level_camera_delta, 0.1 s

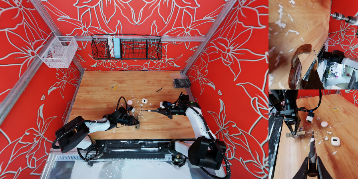R 189 691 233, -84 52 16, 22 4 98, 16. L 33 782 167, 89 45 -6, 45 -89 -7, 3. Camera 850, 1 86 51, 100 -1 0

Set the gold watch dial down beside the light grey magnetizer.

R497478509507501509484 L494521502499495504497
